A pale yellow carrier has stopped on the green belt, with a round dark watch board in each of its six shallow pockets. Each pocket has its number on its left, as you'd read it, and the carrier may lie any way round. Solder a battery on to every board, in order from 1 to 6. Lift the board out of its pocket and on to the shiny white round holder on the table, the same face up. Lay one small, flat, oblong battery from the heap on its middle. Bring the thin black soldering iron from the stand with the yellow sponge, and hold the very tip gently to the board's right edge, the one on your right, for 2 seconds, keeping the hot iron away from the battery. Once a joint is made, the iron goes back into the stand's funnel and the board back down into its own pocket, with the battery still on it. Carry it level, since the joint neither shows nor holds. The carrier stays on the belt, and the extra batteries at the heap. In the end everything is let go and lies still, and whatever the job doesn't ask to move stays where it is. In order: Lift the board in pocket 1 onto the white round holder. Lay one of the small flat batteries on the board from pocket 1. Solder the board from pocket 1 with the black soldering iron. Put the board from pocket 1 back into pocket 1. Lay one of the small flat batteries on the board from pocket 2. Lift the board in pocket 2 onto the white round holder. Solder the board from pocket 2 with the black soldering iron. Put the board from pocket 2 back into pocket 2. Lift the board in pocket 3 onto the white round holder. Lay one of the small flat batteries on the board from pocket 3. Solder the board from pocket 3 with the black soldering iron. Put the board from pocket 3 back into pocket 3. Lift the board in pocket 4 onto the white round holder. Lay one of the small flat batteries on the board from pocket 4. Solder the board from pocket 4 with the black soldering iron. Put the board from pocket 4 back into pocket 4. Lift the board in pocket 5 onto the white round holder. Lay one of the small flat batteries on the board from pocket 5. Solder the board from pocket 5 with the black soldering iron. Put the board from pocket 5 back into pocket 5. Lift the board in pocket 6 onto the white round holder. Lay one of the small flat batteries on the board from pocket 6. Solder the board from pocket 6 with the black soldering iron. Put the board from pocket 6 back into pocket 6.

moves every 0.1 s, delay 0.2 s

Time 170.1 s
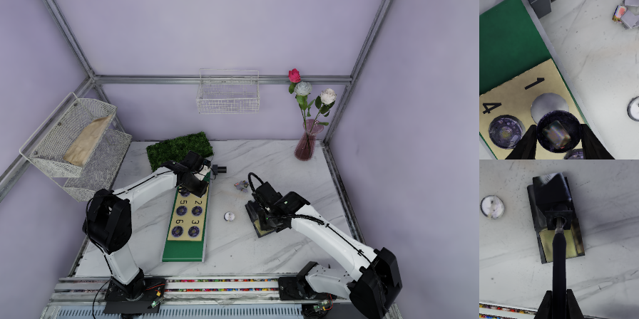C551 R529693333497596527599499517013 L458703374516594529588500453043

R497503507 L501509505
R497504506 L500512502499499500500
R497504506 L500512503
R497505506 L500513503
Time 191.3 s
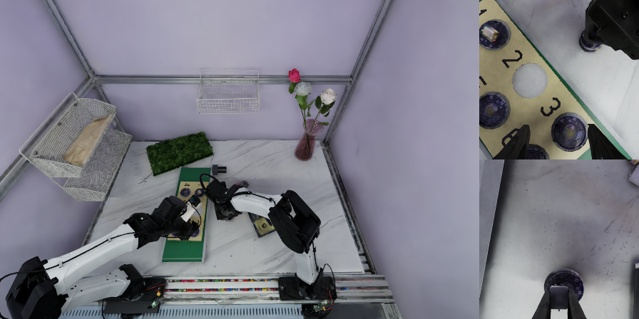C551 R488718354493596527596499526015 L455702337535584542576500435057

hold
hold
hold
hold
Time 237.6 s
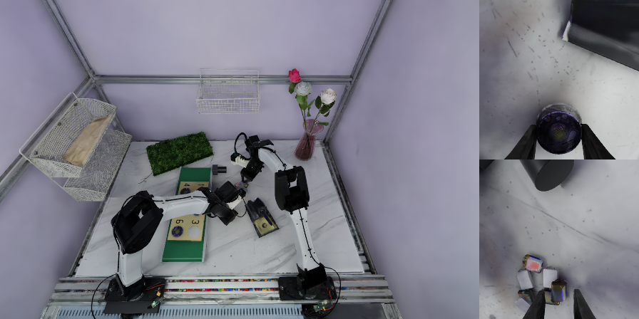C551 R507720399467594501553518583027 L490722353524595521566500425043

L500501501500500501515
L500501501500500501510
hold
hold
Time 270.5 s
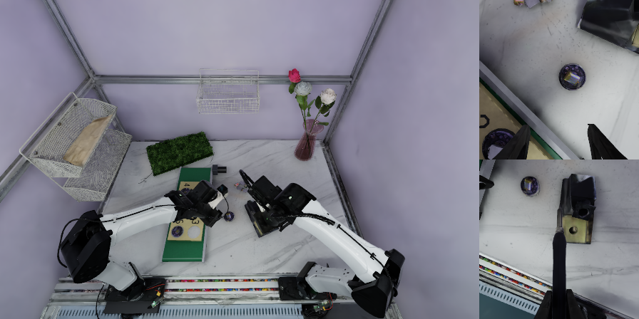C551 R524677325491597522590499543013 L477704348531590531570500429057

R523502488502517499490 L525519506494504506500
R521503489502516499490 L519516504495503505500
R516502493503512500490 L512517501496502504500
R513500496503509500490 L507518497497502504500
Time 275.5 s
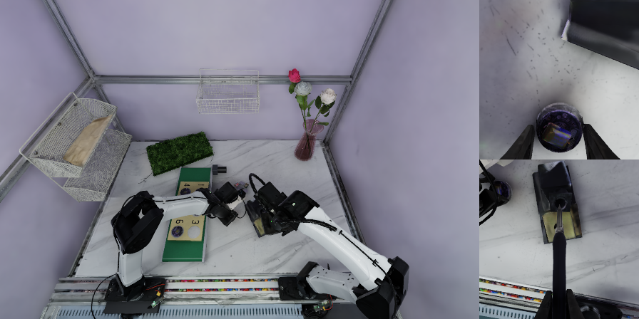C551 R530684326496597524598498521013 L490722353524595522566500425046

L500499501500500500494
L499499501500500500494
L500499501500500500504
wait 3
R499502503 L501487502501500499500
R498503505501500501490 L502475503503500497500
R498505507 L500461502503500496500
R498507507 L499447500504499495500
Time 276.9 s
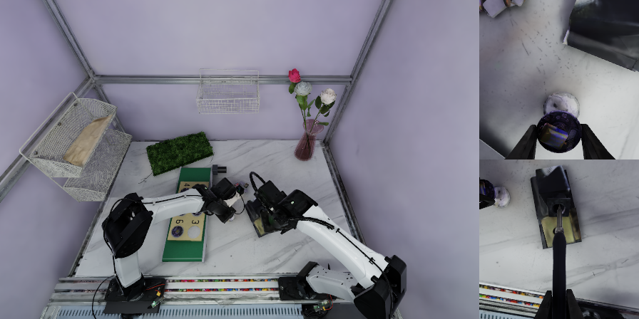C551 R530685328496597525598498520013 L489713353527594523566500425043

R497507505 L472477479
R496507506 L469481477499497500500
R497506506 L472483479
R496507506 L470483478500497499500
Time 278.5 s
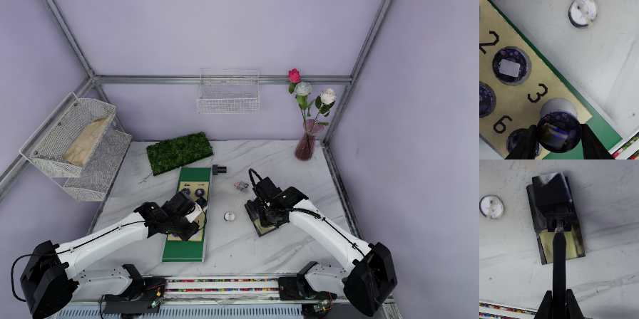C551 R529693336496597524598499521013 L456703331524594525572500431043

R497505505 L503508503
R498506505 L503507502
R498506504 L502507502501500499500
R498505503 L503505501
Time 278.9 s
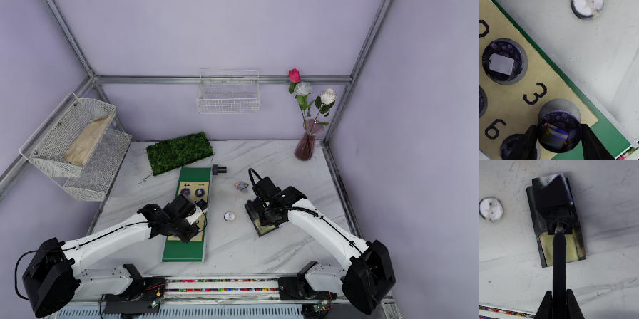C551 R528694337496597524598499521013 L455707331523594524572500431043

R498506502 L503504501500500500500
R499508502500500500490 L502503501
R499508501 L502502500
R499505500 L502500501
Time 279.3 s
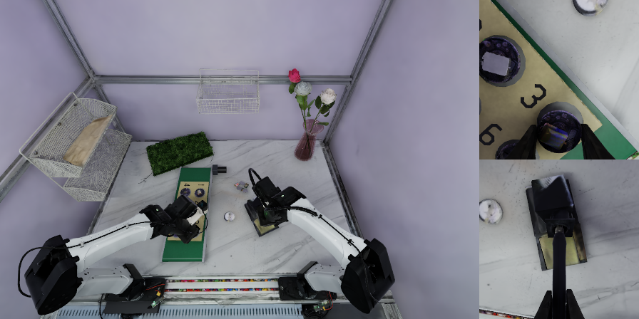C551 R528696338496597525598499521013 L455709331522595523572500431043

R500503500 L502499500
R500503499
R500503499
R500503499
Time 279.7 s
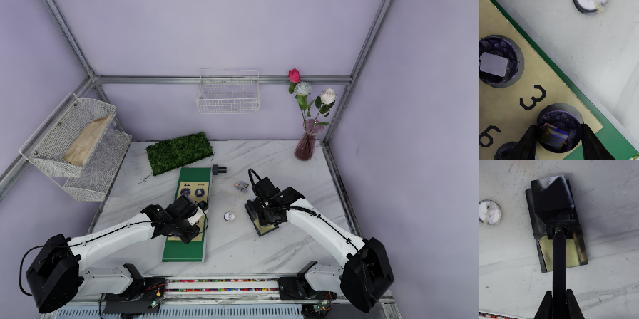C551 R528697338496597525598499521013 L455710331522595523572500431043

R500502499
R500502499 L501498500
R500502498 L501498501
R501502498 L501498501
R501501498 L501498501
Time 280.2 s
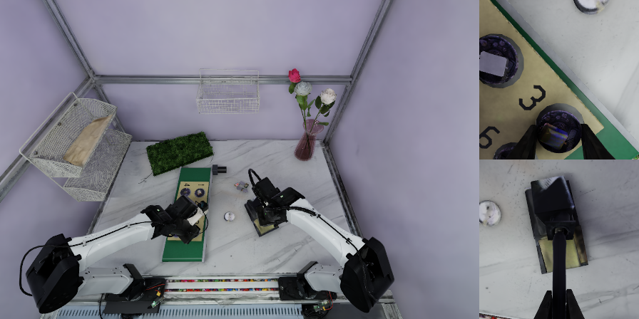C551 R528697338496597526598499521013 L455710331522595523572500431043

R501501498
R501501498
R501501498
R501501498
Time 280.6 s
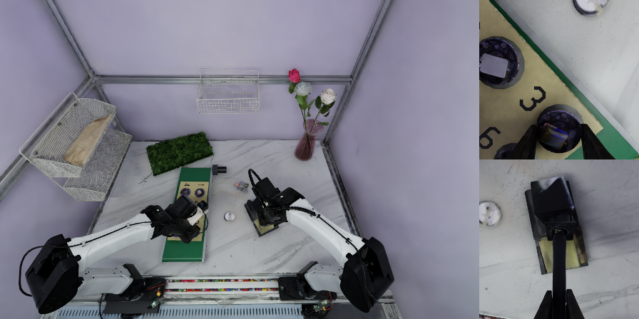C551 R528697338496597526598499521013 L456710332522594524572500431043

R501500498
R501501498499500500529 L499501500
R501500498499500499529 L499502499499500501500
R501500499499500499523 L499503499
L499504499498500502500
R499498502 L499504499
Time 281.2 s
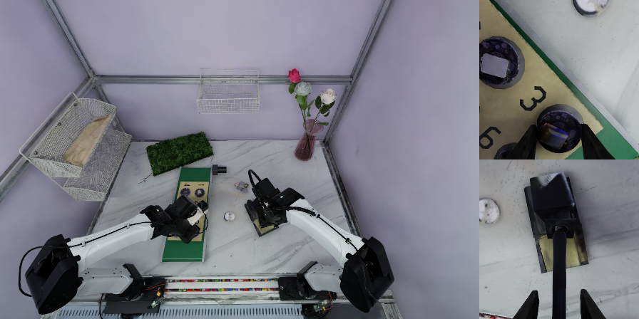C551 R528698337496597524598499521040 L455710332522594524573500431043

R499497502 L499504499
R498490502 L499504499498500501515
R498483502502500501500 L499504499498500501515
R498468504503500502500 L499503499498500501511
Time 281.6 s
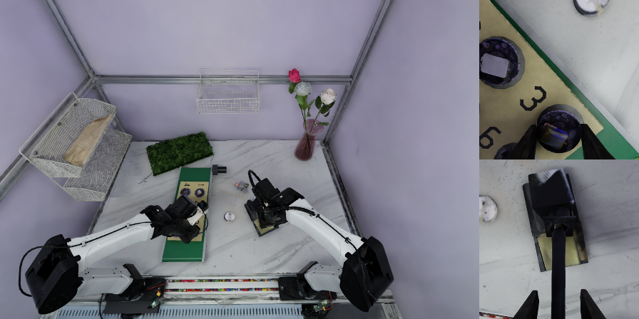C551 R529698337497597523598498521040 L455710332522594524573500431045

R498457506504500502500 L500502499
R499461504503499502500
R497467508502496501500
R497474512500493499500
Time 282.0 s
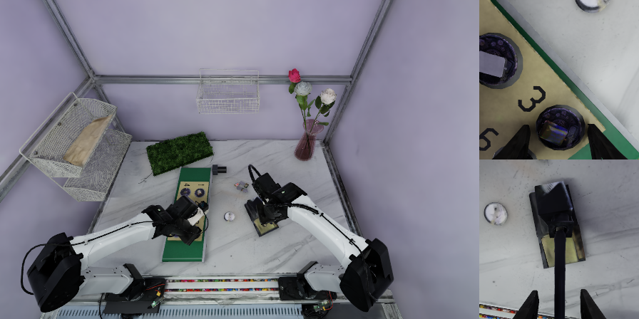C551 R527690339495597526598499521040 L455711331521595523573500431057

R491487525500489499500 L501493499
R486499534500485500500 L501488500501500499500
R487506529500486500500 L501485501
R483509533502485502500 L501480504
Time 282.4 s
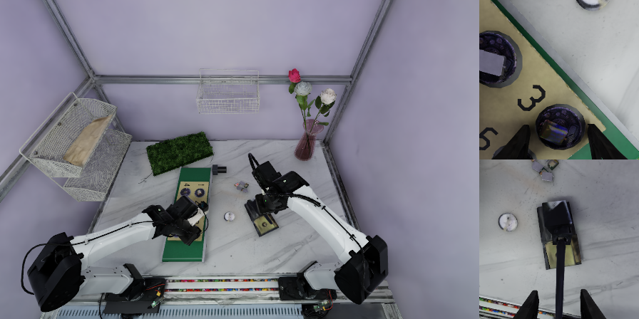C551 R526683344494596526597499526040 L455711331521595522573500431057

R479507538505483504500 L500475505502499498500
R477508545506482504500 L500471506503499498500
R480505538506486504500 L499476505502498498500
R479506538506485504486 L495483510502496499500
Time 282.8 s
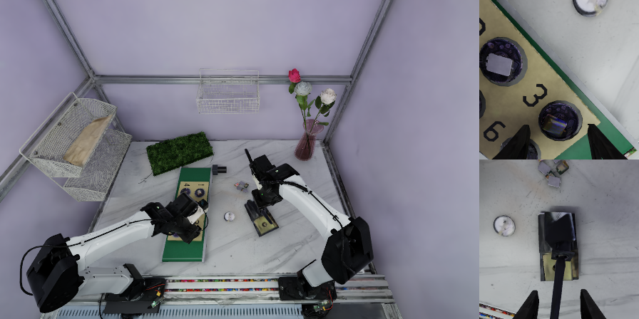C551 R524689352493598521592498538040 L455707332521595523573500431057

R479506540506484504486 L491489516501495499500
R477509546506483504492 L490491522501494499500
R481508538505486504500 L494493519501496499500
R481509536505486504500 L494495524501495500500
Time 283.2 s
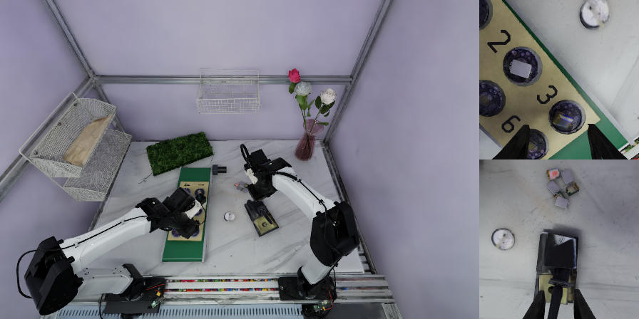C551 R519693362490597521586498550027 L454702335521595525576500435057

R480508538505485504500 L492496530501494499500
R477511545505483504500 L488496539501491499500
R481509537504486504500 L492495532502494499500
R482511534504486504500 L494494534503494498500
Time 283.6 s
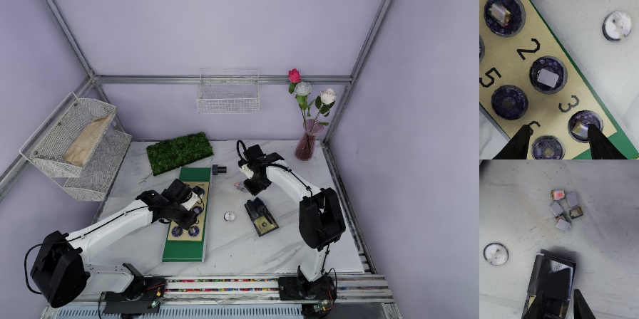C551 R515699373486597520579499561027 L450702343518595526581500442057

R482511534504485504500 L493493538504493498500
R479514540504484504500 L489493547504490498500
R483512532503488503500 L493494537504493498500
R484514528503488503500 L493495537504493499500
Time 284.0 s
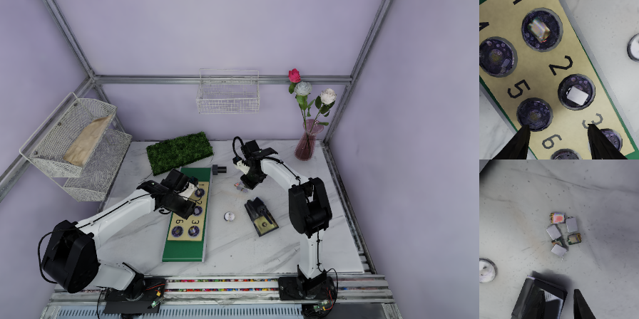C551 R511704383483597518571499570027 L447702353515595526587500450057

R484514527502487503500 L491495539504492499500
R484513528502488503500 L490495541503491499500
R488519522501490503500 L490496539503491499500
R493523511500493502500 L492497532503492499500
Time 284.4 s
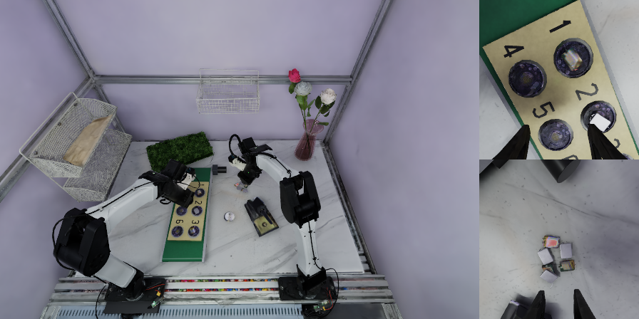C551 R507709392480596518563498578027 L444702364513595528591500458057

R494522508500494502500 L493498528502493499500
R493517508501496503500 L494503522502494499500
R494515506500497503500 L495506517502495500500
R495511504500498503500 L497508512502496500500
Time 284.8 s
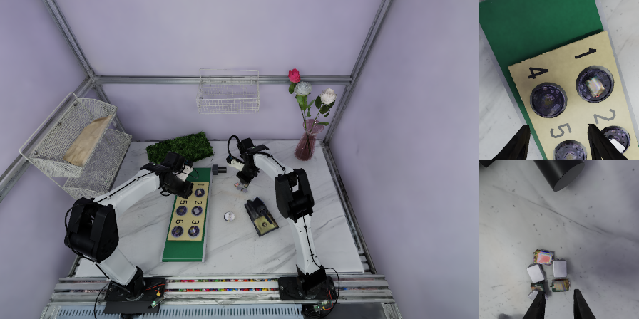C551 R506716395480597516558499582027 L441702372511595529593500464057

R496510503 L497507512502497500500
R496509503 L497506511502497500500
R496510502 L496507509502497500500
R497510501 L497507508502498500500
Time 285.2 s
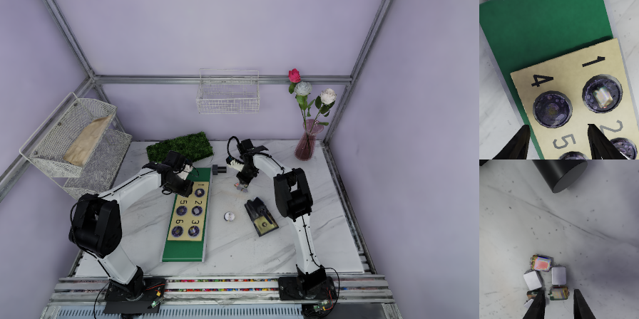C551 R505717396479596516557499582027 L441705374511595529594500466057

R497509500 L497509506
R497508500 L497509504
R497508500 L496509502
R498508500 L496507502
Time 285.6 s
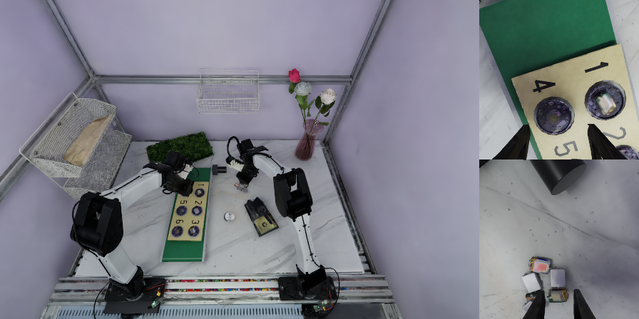C551 R505718396478596516557499582027 L441706376511595530594499467057

R499506499 L496506502
R500502499 L496506502
L496506502
R499498501 L497506501
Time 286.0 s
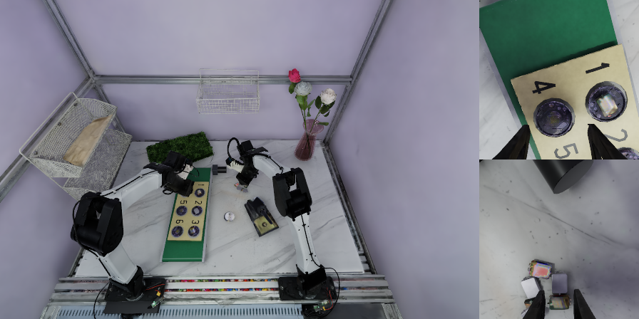C551 R505720396477596515556501583027 L441706376511594531594499467057

R500498501 L498504501
hold
hold
hold
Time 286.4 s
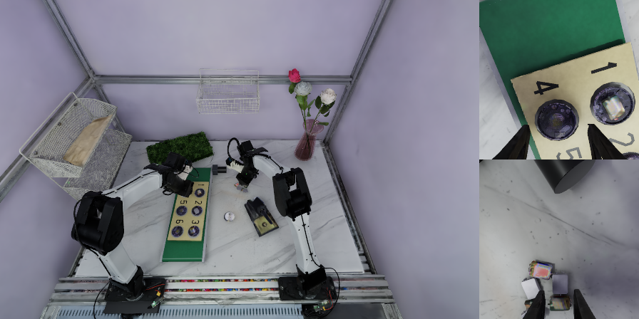C551 R505720396477596515556501583027 L440708376511595531595500468057

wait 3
R499501500 L499502499
R499503500 L499505499
R498506500 L499508499
R497509500 L499509499
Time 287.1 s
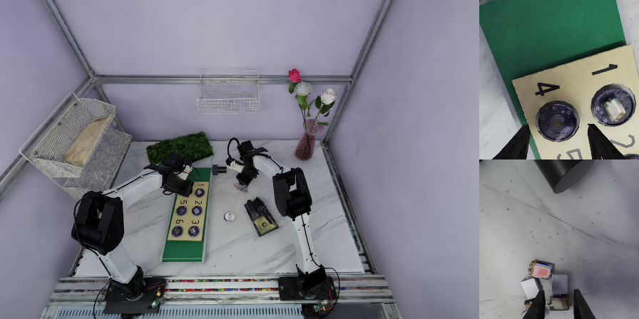C551 R505720396477596515556501583027 L440708377510594531595500468057

R497510499 L499508500
R498512498 L499507501
R499514497 L499506501
R499512496 L499504501
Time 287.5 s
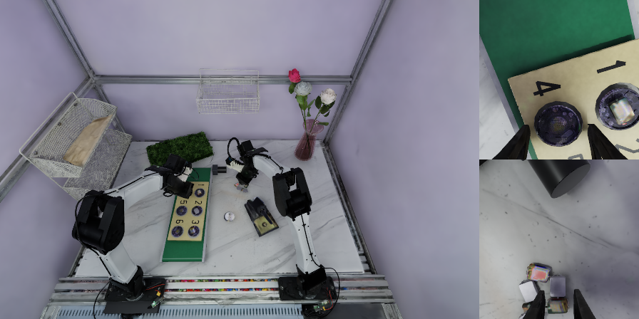C551 R504721397476596516556500583027 L440711376510595530595500468057

R499510496 L500503501
R499508497 L500501501
R499507498
R500507497
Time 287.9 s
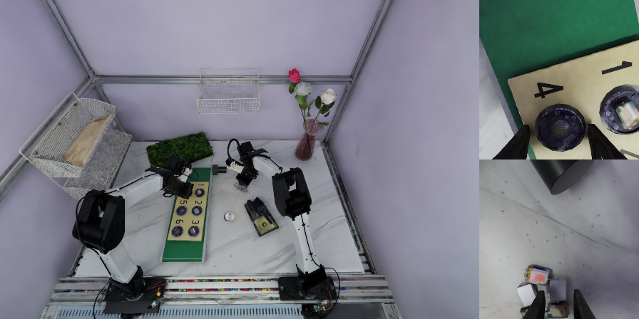C551 R504722397476596516556500583027 L439712376510595531595500469057

R500507497
R500505497
R499502499
hold
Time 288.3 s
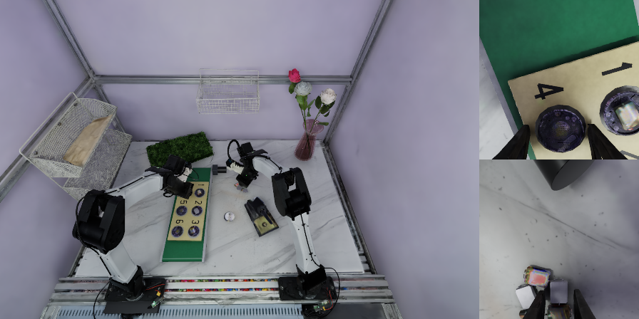C551 R505724396476596515556500583027 L439712377510594531595500469057

hold
hold
R499499500500500499483
R499499500500500499483 L501501499
R500499500500500499490 L500501499499500500479
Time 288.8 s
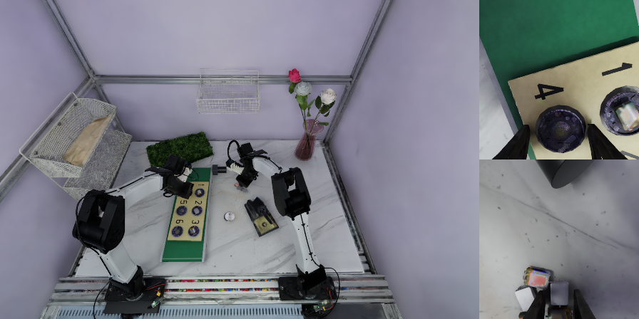C551 R504724396476596515556501583023 L439712377510594531595500469057

R500499501500500500495 L500501499499499500479
R500499501500500500495 L500501499499499500488
R500499501500500500495 L500501498499499500494
R500499501500500500505 L500501498499499500494
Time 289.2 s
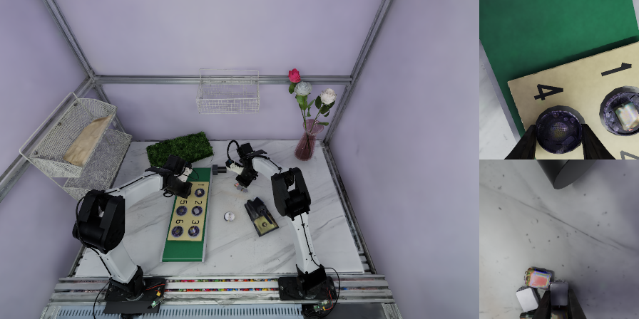C551 R504724396477596515556500583015 L439712377510594531595500468043

L500501498499499500494
L500501498499500500504
hold
R500496500
R500492500
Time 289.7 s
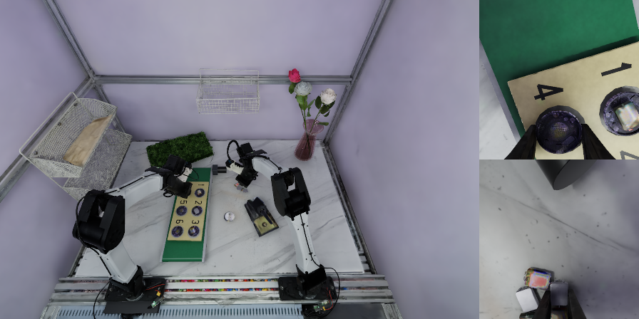C551 R504724396477596515556501583015 L439712377510594531595500468043

R500483501502500500500 L500493499500500500500
R500475502503500501500 L500486499
R500470502503500501500 L502471498501500500500
R499465502504500502500 L505456498502501500500
R499467503505500502500 L506454502504501499500
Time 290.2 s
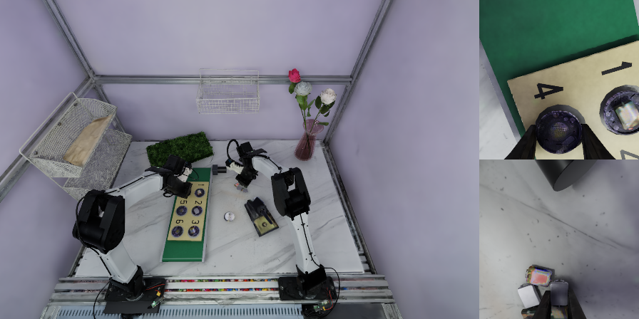C551 R504723396477596514556501583015 L439712376510595530595500468043

R500469502505500502500 L516455500507505498500
R499469502505500502500 L526462494506509498500
R499470503505500502500 L537472487505514498500
R499471504505500502500 L543477487506516498500
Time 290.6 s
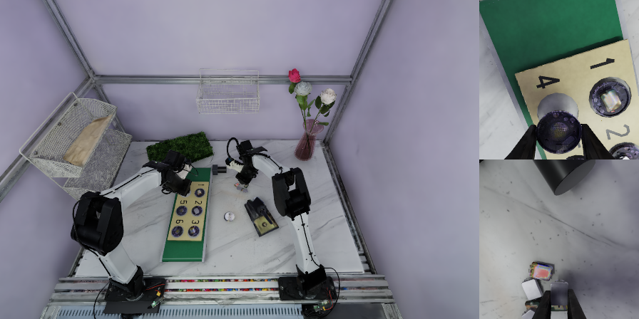C551 R504720396477596514556501583015 L441705374510596528594500467043

R499473503505500502500 L543480488507517498500
R499474503505500502500 L544482489507517497500
R499475503505500502500 L544484489507518497500
R499475503505500502500 L545486488506518496500
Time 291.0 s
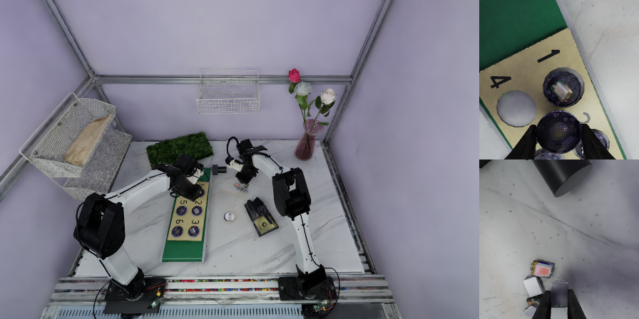C551 R504719396477596514556501583015 L453704368513596525588500453043

R499478503505500502500 L536486494506514496500
R499485502504500502500 L537488495506514496500
R499495501 L540491495506515496500
R500504500 L548494493506517496500
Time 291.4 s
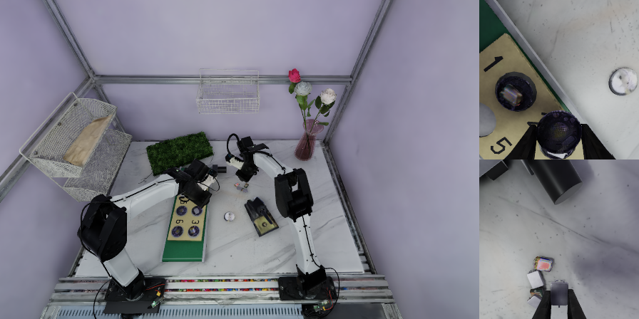C551 R504713397476595518556499583015 L463704362517596523580500440043

R500508500 L542492497506515496500
R500507500 L541493498506514495500
R500507499 L543494498506515494500
R500508499 L543496498506514494500
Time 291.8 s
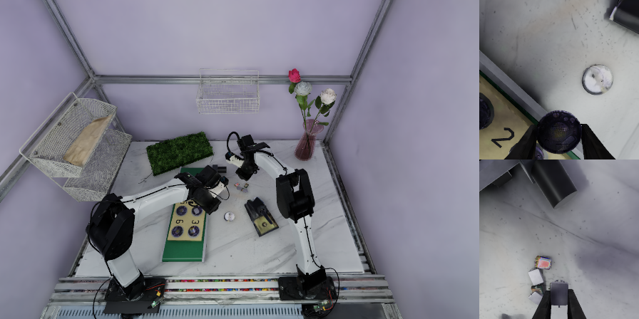C551 R504711397475595520556498583015 L473707356519596519571500429043

R501508499 L544502497506515494500
R500506499 L540505499506513494500
R500505499 L533502502506510494500
R500505499 L526504504505508495500
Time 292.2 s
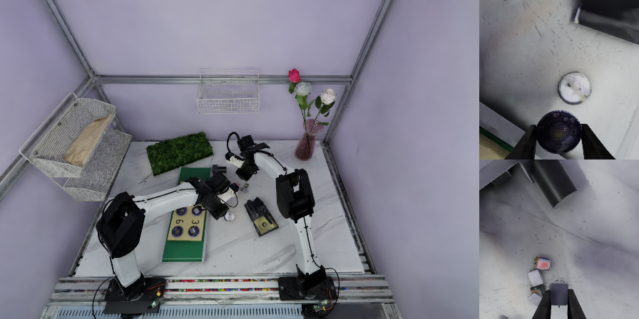C551 R504711397475595520556498583015 L482712353522596516561500421043

R501505499 L520504506505506495500
R500505499 L516505506504504495500
R500504499 L514505505504504495500
R500504499 L512505503504504496500
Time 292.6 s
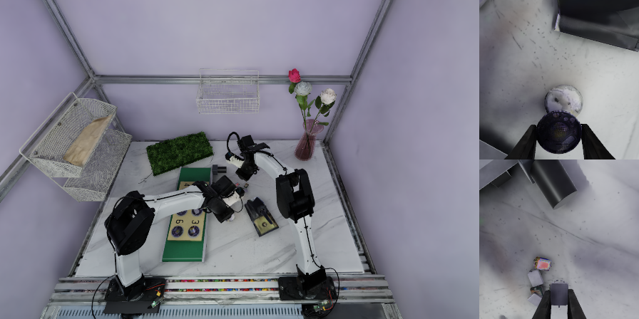C551 R504712397475595520556498583015 L487716352523596516557500418043

R500502499 L512503503503504496500
L512502503503504496500
L511502503503503496500
L510503502503503497500
